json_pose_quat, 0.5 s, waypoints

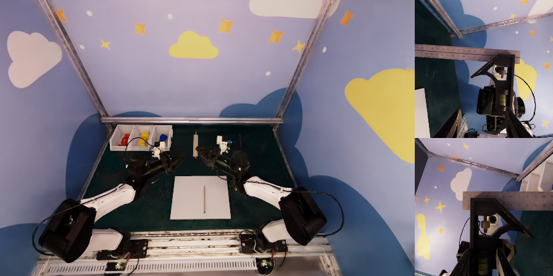R 311 -25 288, 51 85 12, 25 -1 -97, 28. L 305 53 257, 47 -88 3, -17 -6 98, 51. Camera -156 -26 891, 67 -5 -74, -4 -100 3
{"right": {"position": [0.311, -0.025, 0.288], "rotation": [0.695, -0.656, 0.104, -0.275], "gripper": 0.028}, "left": {"position": [0.305, 0.053, 0.257], "rotation": [0.677, 0.688, 0.110, 0.236], "gripper": 0.051}}

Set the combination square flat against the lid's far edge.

{"right": {"position": [0.311, -0.026, 0.288], "rotation": [0.696, -0.655, 0.103, -0.275], "gripper": 0.000}, "left": {"position": [0.301, 0.040, 0.289], "rotation": [0.700, 0.660, 0.071, 0.262], "gripper": 0.052}}
